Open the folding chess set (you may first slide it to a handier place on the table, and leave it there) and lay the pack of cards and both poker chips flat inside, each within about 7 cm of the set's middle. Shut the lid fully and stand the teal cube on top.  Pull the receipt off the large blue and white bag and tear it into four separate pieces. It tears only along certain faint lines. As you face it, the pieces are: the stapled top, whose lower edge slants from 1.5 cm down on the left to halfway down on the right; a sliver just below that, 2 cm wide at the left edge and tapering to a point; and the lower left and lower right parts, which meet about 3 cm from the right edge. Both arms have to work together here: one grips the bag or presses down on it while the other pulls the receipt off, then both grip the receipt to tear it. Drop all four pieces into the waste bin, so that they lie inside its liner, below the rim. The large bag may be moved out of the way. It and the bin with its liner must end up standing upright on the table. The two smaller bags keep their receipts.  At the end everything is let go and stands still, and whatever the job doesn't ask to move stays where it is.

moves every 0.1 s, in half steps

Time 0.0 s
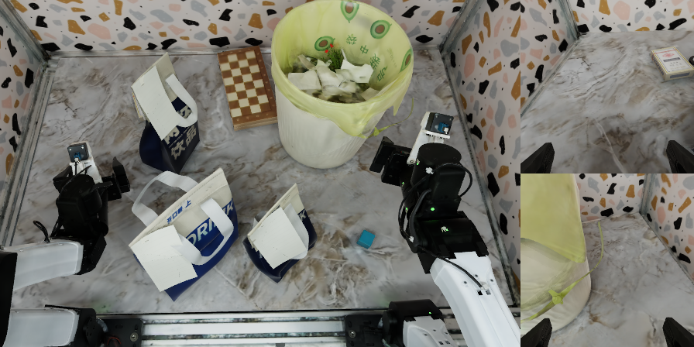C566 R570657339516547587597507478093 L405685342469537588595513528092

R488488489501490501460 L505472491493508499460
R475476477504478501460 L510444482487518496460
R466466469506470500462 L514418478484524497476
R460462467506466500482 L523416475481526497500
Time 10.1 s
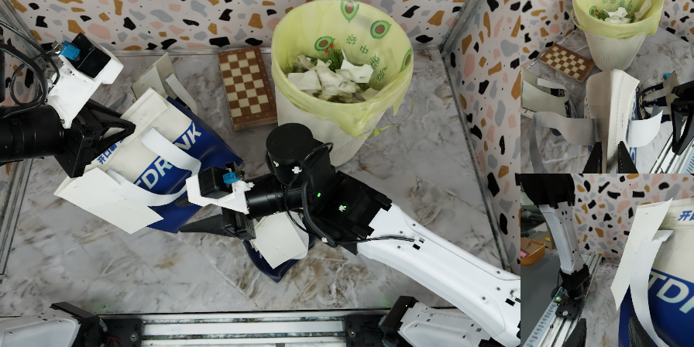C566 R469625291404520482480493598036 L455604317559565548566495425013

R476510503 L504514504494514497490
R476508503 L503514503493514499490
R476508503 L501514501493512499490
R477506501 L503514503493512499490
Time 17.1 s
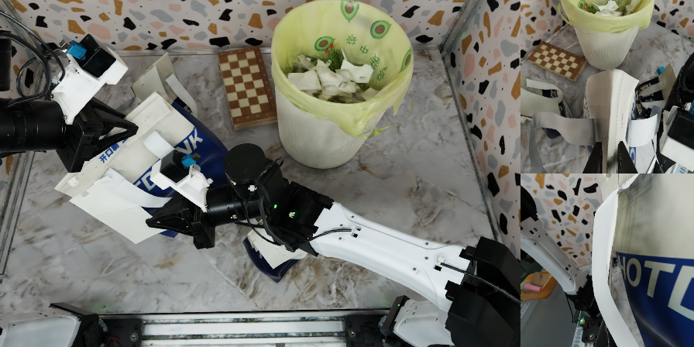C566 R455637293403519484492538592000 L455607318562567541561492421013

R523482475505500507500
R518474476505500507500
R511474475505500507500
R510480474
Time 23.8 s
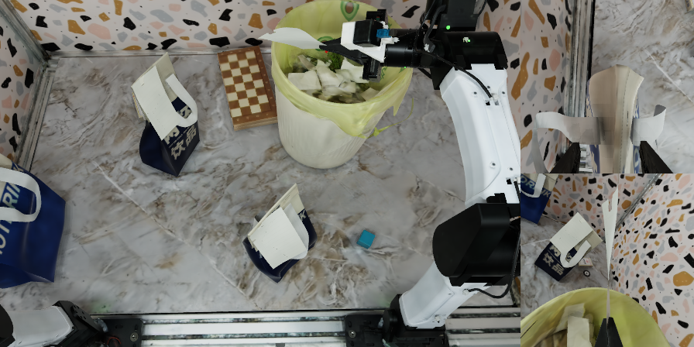C566 R523615362407524527509444583000 L371644316495591541599500511049

R504494498499494504500 L509442490518500500500
R503498500499496504500 L507426495526500501500
R501504501 L522412512533508500483
R500508503 L541414523535514497483
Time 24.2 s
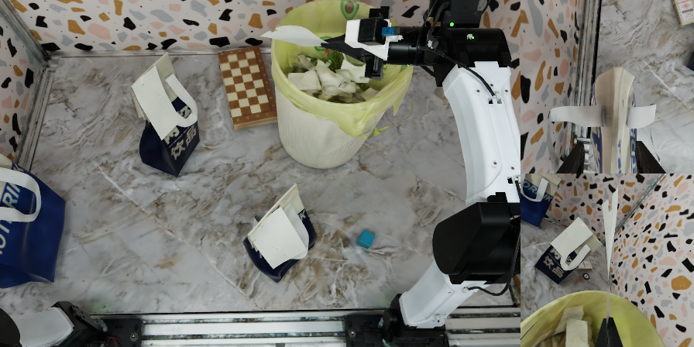C566 R524614362406522525508444582000 L371634315493586551599502512037

R500508503 L548426527532518491490
R500508503 L564438533529522488500
R501506501 L577446540526528486500
L587452543523530486500
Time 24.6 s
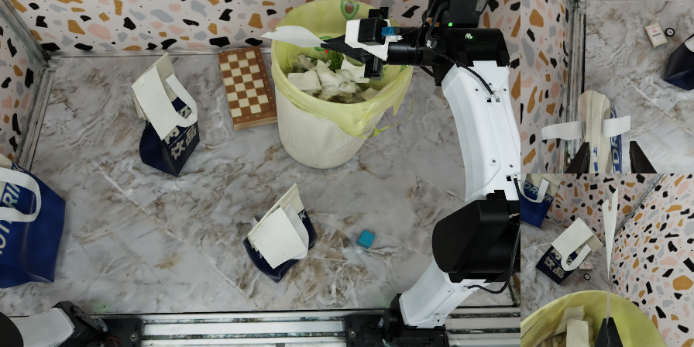C566 R524614362406522524508444583000 L379626320501579561600498501032

L587452543523530483500
L587452543523530483500
L582454541523526483500
L582454544523528483500
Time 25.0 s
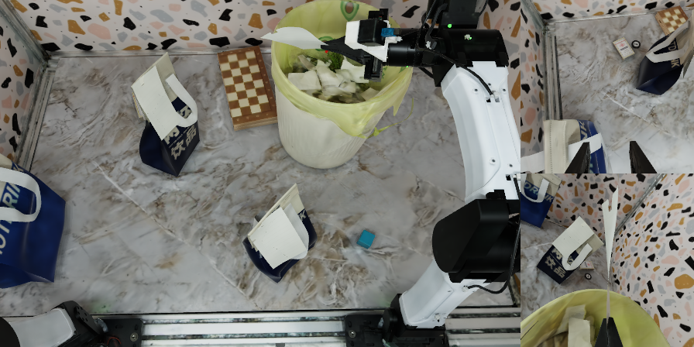C566 R524615362406522524508445583000 L392622325516574566599492485032

L582452546526530483500
L573456544523528483500
L576458547524528482500
L581460548524530482500
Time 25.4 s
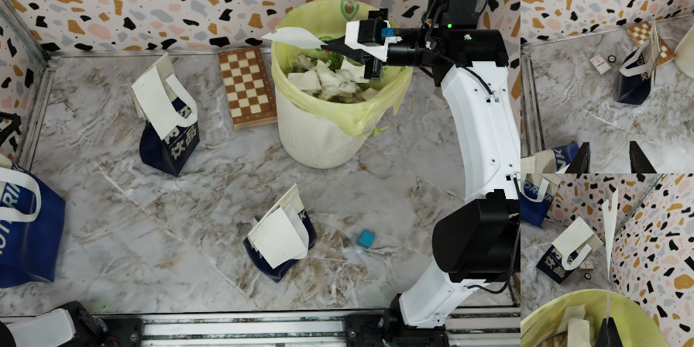C566 R524615362406522524508445583000 L404618330530567568595489470032

L575464545522528482500
L576470547520530480500
L579476549519532479500
L571482547516528479500
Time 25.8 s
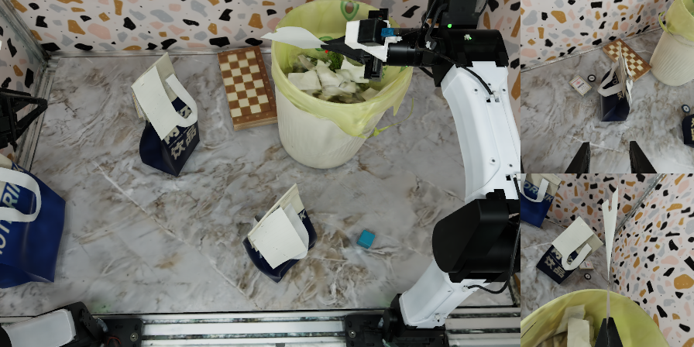C566 R524615362406522524509445583000 L415614335544558569588487454032

L574486550516530479500
L578484551516532479500
L573484547514530481500
L576484547516532479500
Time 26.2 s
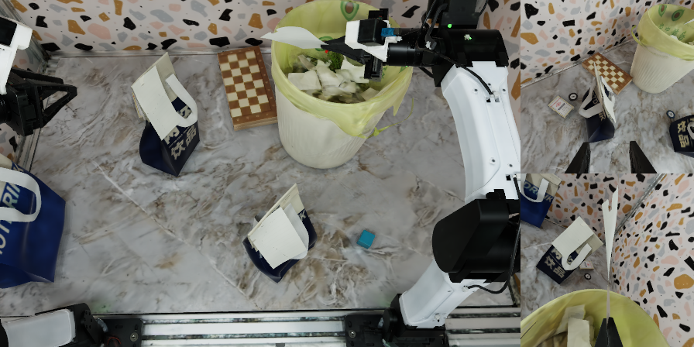C566 R524615362406522524509445583000 L426613340558550565579485441032

L579486547516534479500
L573486541514532481500
L577486542516532479500
L583486542516534479500
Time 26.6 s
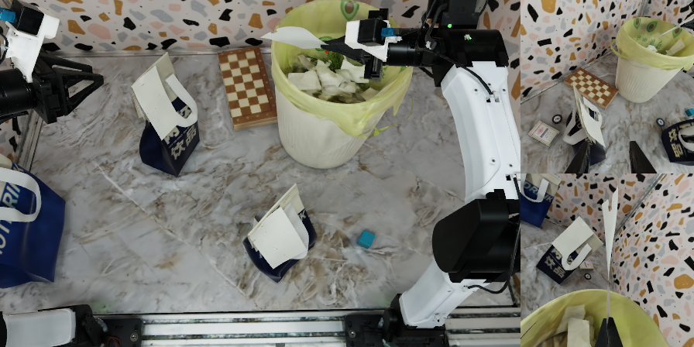C566 R524615362406522524509445583000 L437612345570542558569484429032

L577486537514532481500
L579486538516534479500
L581484538517534481500
L575486533516532482500
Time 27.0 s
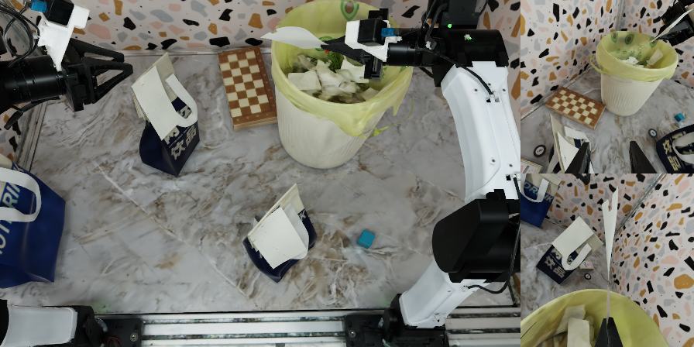C566 R524615362406522524509445583000 L449611350581533549555485418032

L580488534517534481500
L583484534519536479500
L574486528516532482500
L579488528516534482500
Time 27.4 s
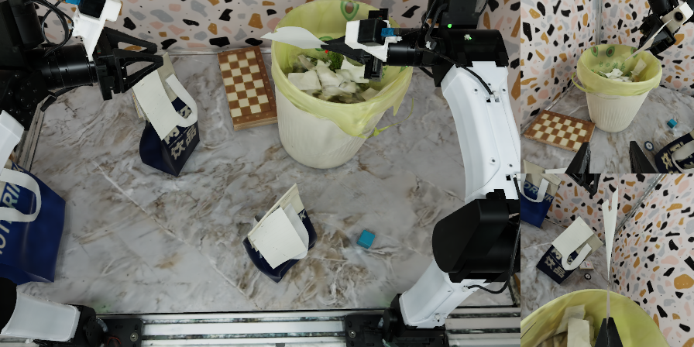C566 R524615362406522524509445583000 L459611354589524539543487411032

L581482529519536482500
L574476526519532482500
L579472525522534482500
L582472522523534480500
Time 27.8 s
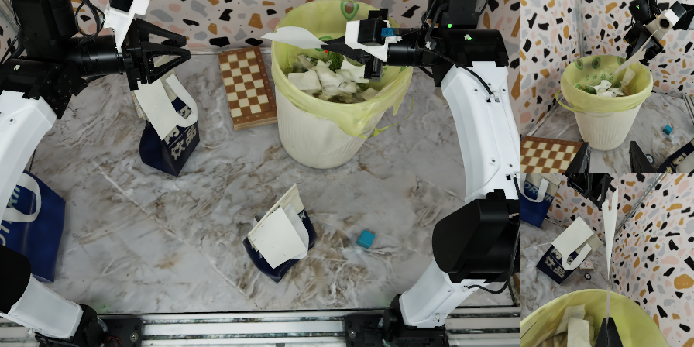C566 R524615362406522524509445583000 L471611358595515526527491404032

L573472520523532483500
L576478520522534482500
L573480520520532483500
L572480519520532483500
